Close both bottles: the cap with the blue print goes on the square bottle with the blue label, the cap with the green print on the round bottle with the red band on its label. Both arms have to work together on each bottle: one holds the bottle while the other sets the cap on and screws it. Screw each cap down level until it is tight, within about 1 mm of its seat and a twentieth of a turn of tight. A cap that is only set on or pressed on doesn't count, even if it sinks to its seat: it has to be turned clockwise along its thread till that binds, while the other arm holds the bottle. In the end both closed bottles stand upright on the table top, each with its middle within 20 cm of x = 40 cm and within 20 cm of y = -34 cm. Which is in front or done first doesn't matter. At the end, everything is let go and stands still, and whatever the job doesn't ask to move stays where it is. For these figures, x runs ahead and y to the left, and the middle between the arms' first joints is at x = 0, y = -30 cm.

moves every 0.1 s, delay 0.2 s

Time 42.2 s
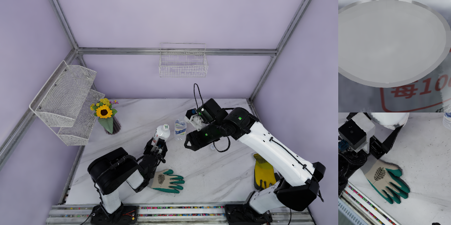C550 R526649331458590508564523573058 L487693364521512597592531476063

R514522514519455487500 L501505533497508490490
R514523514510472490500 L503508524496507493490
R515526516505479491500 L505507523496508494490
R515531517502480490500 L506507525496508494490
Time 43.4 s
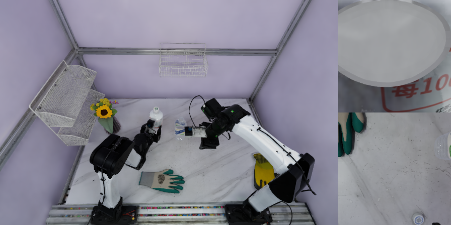C550 R543669343478597506493492599058 L484693389536510593592510463063

R521534517499483491500 L508513525496510496490
R520531516499485491500 L508514524496509497490
R522534516499484491500 L506518517496507498490
R524535516499483490500 L506521510497506498490
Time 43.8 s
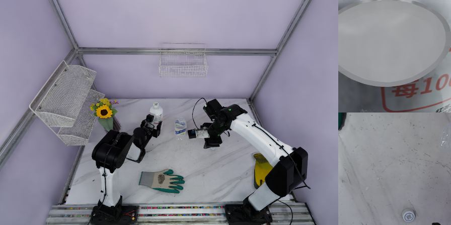C550 R550677349485599505480492598058 L484694397542510590590506457063

R522532514499485491500 L505521506498505499490
R524533516498484491500 L503516505499503499490
R525534516498483491500 L502506505
R524532514498485491500 L502504505
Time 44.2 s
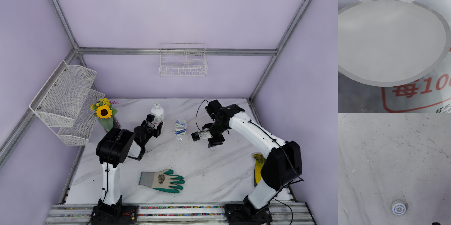C550 R556685354491600505467493594058 L485700399546513588588503453063

R526534514498484491500 L502503505
R525532513498484491500 L501503505
R525531513498484492500 L501503505
R518525507497488494500 L501503505
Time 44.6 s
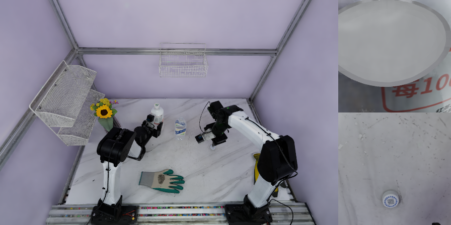C550 R564692360498600506454494588058 L485700399546513588588504453063

R516522504496490494500 L501503505
R514520502496491495500 L501503503
R515521502495492495500 L500503501
R515521501495493495500 L500503500
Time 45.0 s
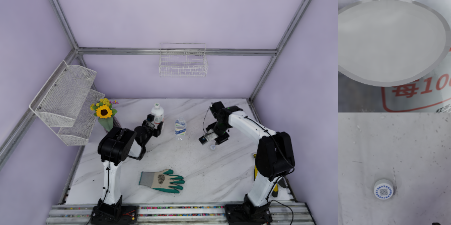C550 R568697364501600509445494583058 L486700400547511588588503453063

R512519499494494495500 L500503500
R511518498494494496500 L500503500
R511517497494495496500 L500503500
R511517498495495496500 L500503500
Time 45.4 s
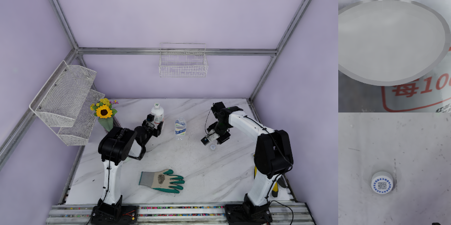C550 R571699367504600509440495580058 L486700400547511588588503452063

R511517497494495496500 L500503500
R508516495494496497500 L500503500
R507515494494498497500 L500503500
R505512493494499498500 L499503500
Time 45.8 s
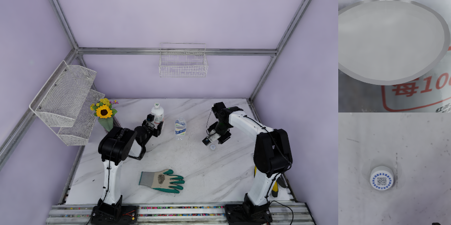C550 R573701368505599510437496578058 L486700400547510588588503452063

R505511493494499498500 L500503500
R505511492493499498500 L500503500
R505511492493499498500 L500503500
R504510493494500498500 L499503499
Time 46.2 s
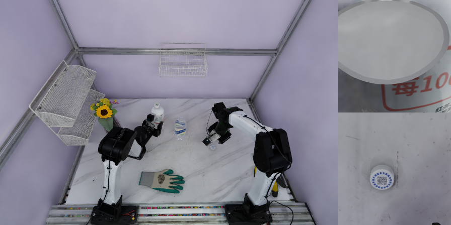C550 R573702368506599510437496577058 L486700400547510588588503452063

R503505494496500499500 L499503499
R501501496 L499503499
R501499497 L499503499
R500499498 L500503499
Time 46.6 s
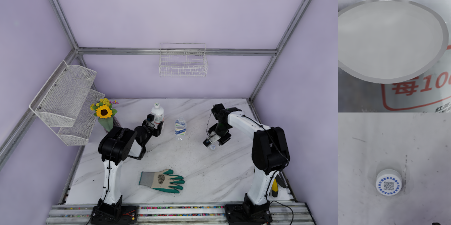C550 R574704367507600505436500577058 L486700400547510588588503452063

L500503499
L500502499
L500502499
L499502499
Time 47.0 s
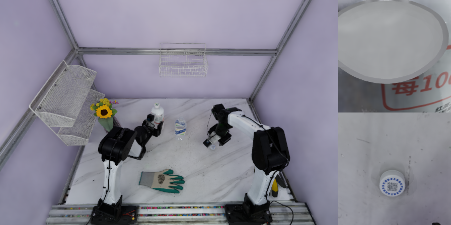C550 R574704366507600504436501577058 L486700400547510588588503452063

L500502499499500500532
L500502499499500500532
L500502499499500500527
L500497500
L500492501503500499500
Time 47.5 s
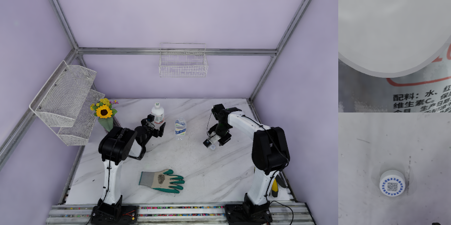C550 R574704366507600504436501577058 L486703400547514587588502452093

L500492501503500499500
L500492501503500499500
L500492501503500499500
L493491487503500499500
L486490474
L487490476
L488477475506501498500
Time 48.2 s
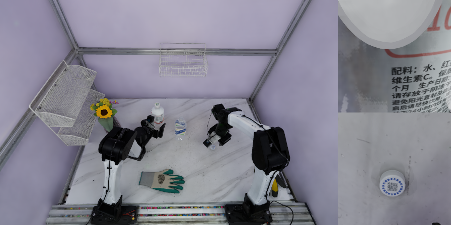C550 R574704366507600504436501577058 L484706396546516587588502453093

L489469474508501498500
L491472475507501498500
L499476472506498499500
L508478469505496499500
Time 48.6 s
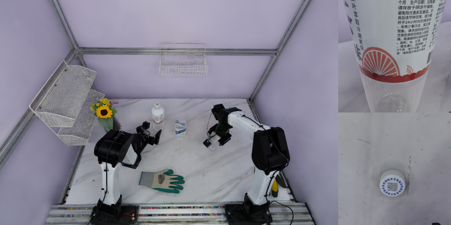C550 R574704366507600504436501577058 L478705386546517587589501454093

L509482469503495499500
L518483472503492500500
L520485478502488500500
L524490475500485500500
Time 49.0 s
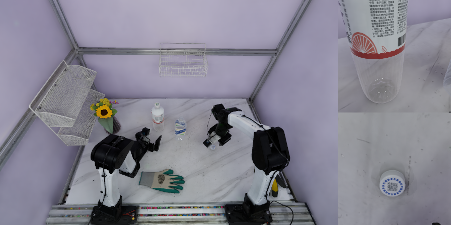C550 R574704366507600504436501577058 L482703376544518588589502455093

L522494474498484500500
L519499475496482500500
L517504476495481500500
L509504484496483500500
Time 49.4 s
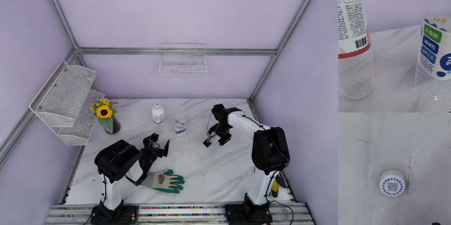C550 R574704366507600504436501577058 L494701366538518591592502461093

L514501493498482500500
L522497500501481499500
L520497503501483499500
L523503503501484501500
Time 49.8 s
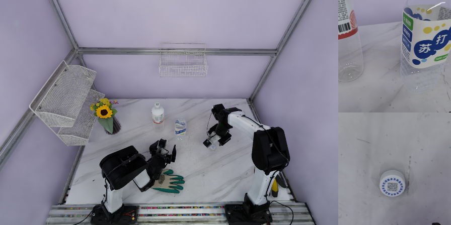C550 R574704366507600505436501577058 L502701361526519595596500474093

L516508507501482504500
L518506509502482504500
L514505505502487504500
L510504502502488504500
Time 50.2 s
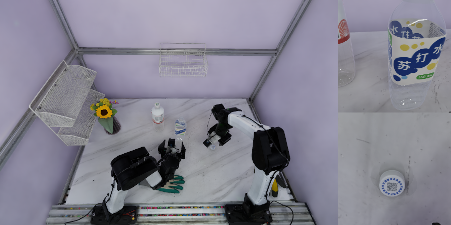C550 R574704366507600505436501577058 L512701363514516598599500486093

L507505502501489504500
L510505502501490504500
L510504500501492503500
L508504500501493503500
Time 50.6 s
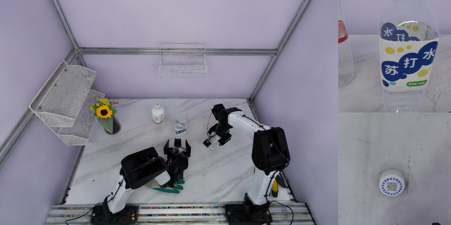C550 R574704366507600505436501577058 L516702364504513599600501496093

L508505499501493504500
L509504500501494504500
L510504499500494503500
L507503499500496504500
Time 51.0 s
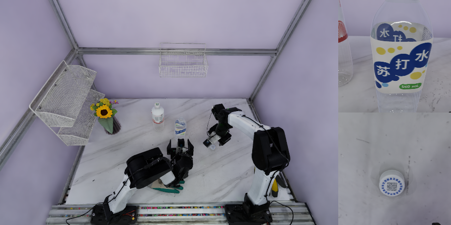C550 R574704366507600505436501577058 L518702365498511599600500502093

L505503498499497504500
L503504497499498504500
L503504497499498504500
L504503497499499504500
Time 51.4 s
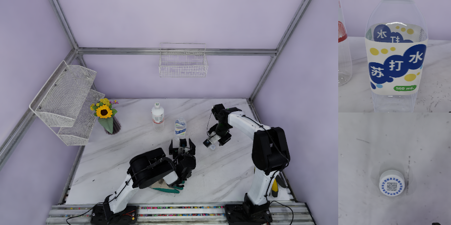C550 R574704366507600505436501577058 L519702365495510599600500505093

L504503498499499504500
L503503498499500503500
L501503499499500503500
L500502499
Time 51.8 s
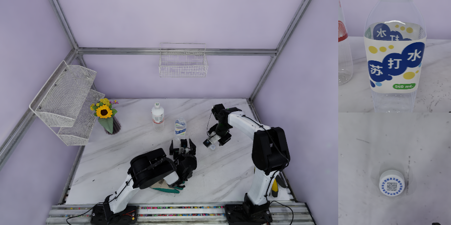C550 R574704366507600505436501577058 L520703365495510599600502505093

hold
hold
hold
hold
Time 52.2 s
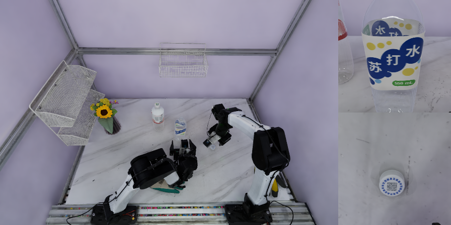C550 R574704366507600505436501577058 L520703364494511599600504505093

hold
R496509494 L500504515
R493516489 L499509527500501499500
R493517488 L499510530
R493517495 L496507532
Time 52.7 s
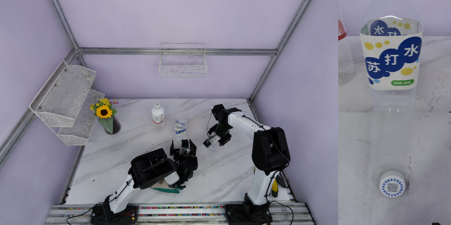C550 R574706364507600504436502577058 L521704366495511599600505505093

R495516503 L499501528501503498500
R497516505 L503497525502503497500
R497513504 L503496517502503497500
R498513503 L502497515502503497500
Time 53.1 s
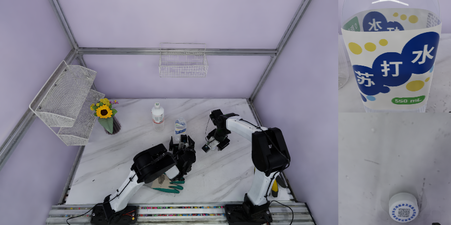C550 R573711363507600505436501577058 L519707376494512599600506506093

R498513502 L501498514501503498500
R498514500 L501498515501502498500
R499515499 L499498515501501498500
R499516499 L500499514
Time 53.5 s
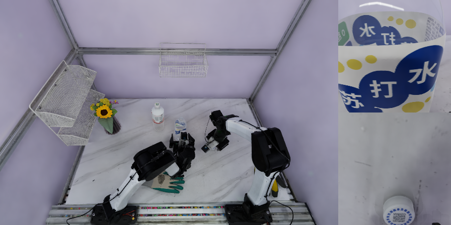C550 R573712363506600507436499577058 L519707379495511599600506505093

R499516499497500499500 L499500513
R499517498497500499500 L499501513
R499517497497500499500 L499501510
R500515497497500499500 L499502507
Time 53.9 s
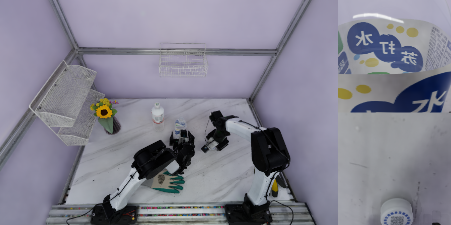C550 R573714364506600508437498577058 L519707382495511599600504505093

R500513497497500499500 L500502505
R499512498496500499500 L499502504
R500512497496500499500 L499502504
R500512497496500499500 L499502504
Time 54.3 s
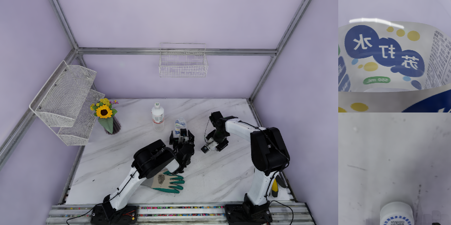C550 R573714364506599508437498577058 L519707382495511599600504505093

R499509498 L499501504
R499504500 L499500503
hold
hold
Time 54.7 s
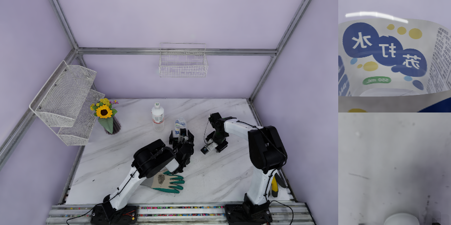C550 R573717363507600504436501577058 L519707383496511599600504504093

hold
R499499502
hold
hold
hold
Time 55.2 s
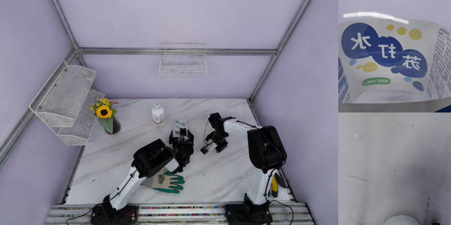C550 R573717363507600504437501577058 L519707384496511599600504504093

hold
hold
R500500500500500500460 L500499500501500499460
R499500500500500500460 L500499500501500499460
R499500500500500500461 L500499500501500499460
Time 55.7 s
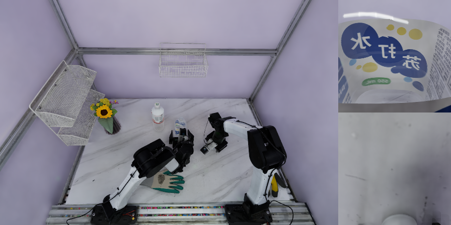C550 R573717363507600505437501577040 L519707384496511599600504504075

R500500500500500500471 L500499500500500499460
R503485500500500500471 L500494500500500499460
R505470499501500500471 L500489500500500499460
R506463498 L500486499500500499460
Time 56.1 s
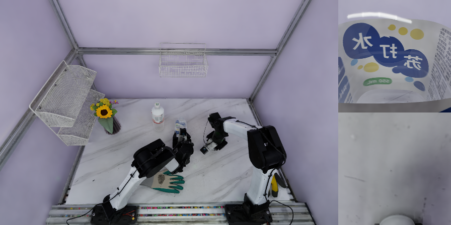C550 R572717363507600504436501577029 L519707384496511599600504504053

R510454494502500502490 L511479501502504501490
R514449492503500503490 L521472502503507502490
R518446490504500503490 L531465504505510503490
R515458491503499502490 L527467503504509502490
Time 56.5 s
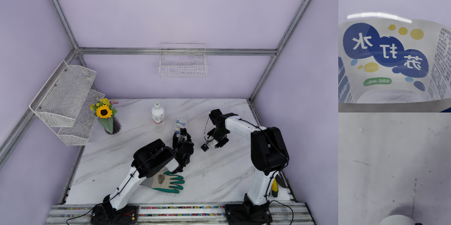C550 R574705363505600506437498578029 L521706385498510599600506501053

R512458491504499502490 L530472501505511504490
R510457491504499503490 L535478498505513505490
R510450493506499504490 L543478497507515506490
R508456494506499503490 L537483496506513504490
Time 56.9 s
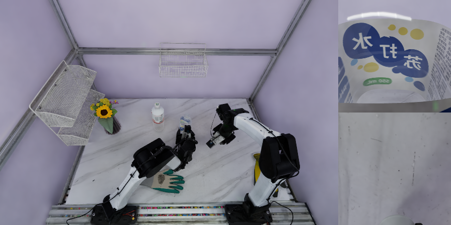C550 R577694362503599510438494578029 L528700387506506600599510493053

R505456495507498503490 L537494493505513506490
R502456496507498503490 L537504492505513508490
R502451498509498504490 L542506491506515508490
R503458498509499504490 L535503491505513506490
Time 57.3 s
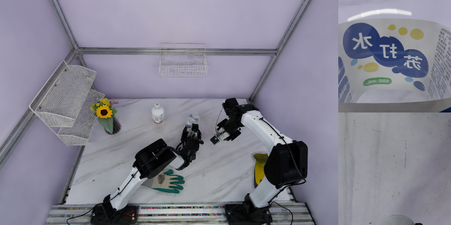C550 R578684362500599515438488577029 L537697387516503599598515484053

R502457497510499504490 L536501489506513505490
R500456497510499504490 L538499489507513505490
R499454500511498504490 L541500489508513505490
R499458500511498503490 L536501488507512505490
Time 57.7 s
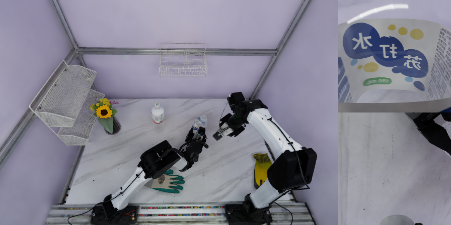C550 R577673363496597523438480576029 L546700387527500596594523474053

R500466498509498503490 L532499488507511503490
R501474496507499502490 L528494489507509502490
R501478497506499502490 L526491491507508500490
R501479497506499501490 L523491490506507500490
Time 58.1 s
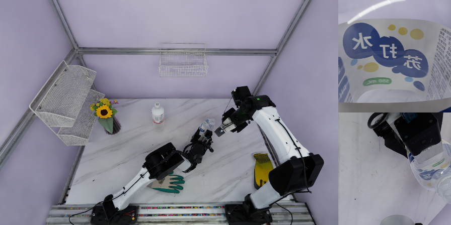C550 R576663364493595530438472573029 L556702385537496593589530466053

R501479497506499501490 L520492491505506500490
R501481497506499501490 L518494491504506500490
R501481497506499501490 L517495492504505500490
R501482497506499501490 L516496491504505500490
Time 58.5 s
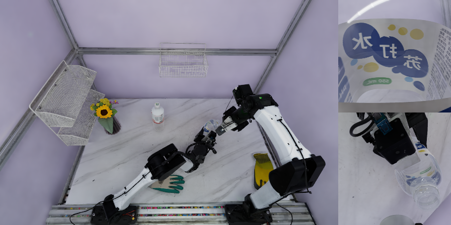C550 R576661364492595532438471573029 L560700385540493591588532464053

R501481498506499501490 L516496491504505500490
R501483498506499501490 L514496491503505499490
R502484498506499501490 L511496492503504499490
R502487497505499501490 L508496493502503498490
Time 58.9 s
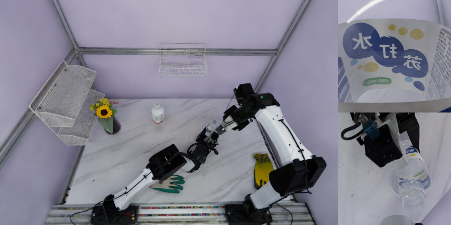C550 R576659364492594533438469572029 L563700385542492590586534463053

R502487497505499501490 L507496493502503498490
R501488497505499501490 L507497493501503498490
R501488498505499501490 L507496493501503498490
R501489498504499501490 L506497494
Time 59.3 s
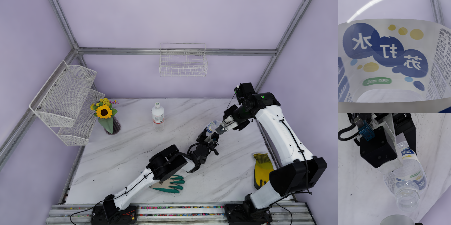C550 R576658364492594534438469572029 L564700384543491590586534462053

R501494500 L504498496
R501499501 L501499499
R501501502
R501501502
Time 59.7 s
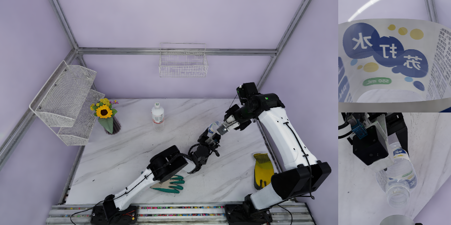C550 R576656363490593537437466570029 L566699383545489588585534460053

R501501502
R501501502
hold
hold
hold
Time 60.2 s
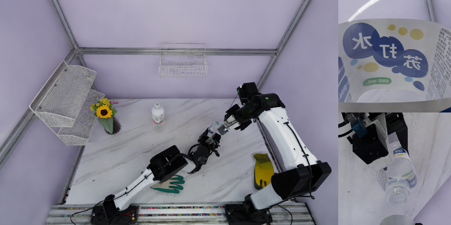C550 R577656363490592537438465570029 L566699383545489588585534460053

hold
R499512507
R498522512
R498524512
R498522509
R498518508
R498518506
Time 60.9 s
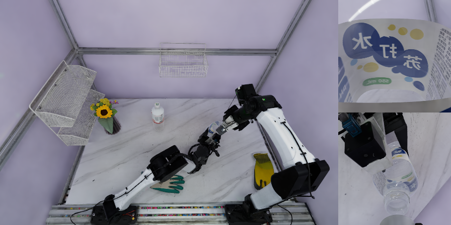C550 R576660366490592538438465570029 L566699383545489588585533460053

R498518505
R497518505
R497519505
R497519504
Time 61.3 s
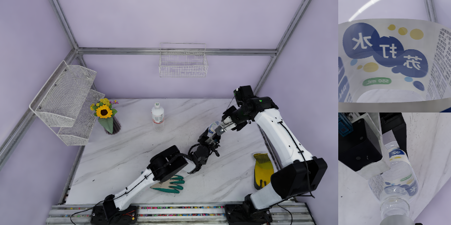C550 R576663367490592539438464570029 L566699383545489588585533460053

R497519504
R497515504
R498514504
R499512503
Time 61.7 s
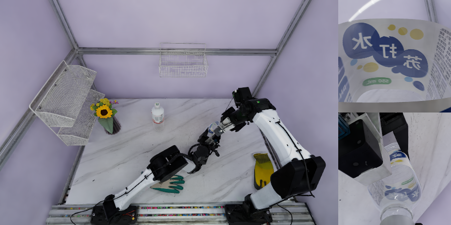C550 R575666368489592538438464570029 L565699383545489588585533460053

R499511502495522507490
R499510502490544516490
R499510501487563523490
R500509501485573526490
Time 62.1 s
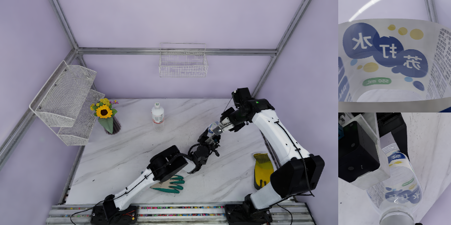C550 R575667368490592537450463578029 L565699383545489589586533460053

R499509501484577528490
R500508501484580529490
R500508501483581530490
R500507501483581530490
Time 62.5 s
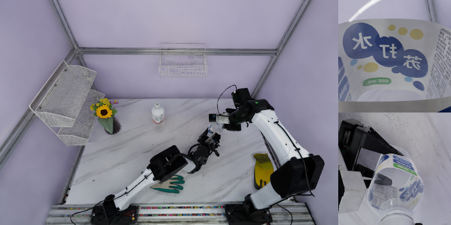C550 R573667367489594531521472594029 L565699383545490589586533460053

R500507501483582530490
R499507501484583530490
R498506502484584531490
R497505504484588533490 L498498501
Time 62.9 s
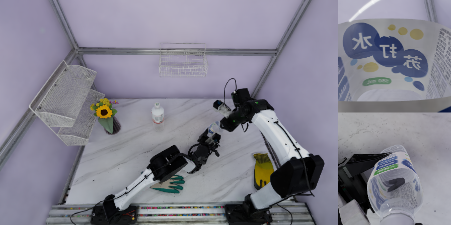C550 R571667367485595526582497558030 L566700383547490587584534458053

R497505504483595536490 L496498501501497500490
R497505504482600538490 L496497501501497500490
R497502502483593536490 L496497501501496500490
R497498501485586534490 L496497501501496500490
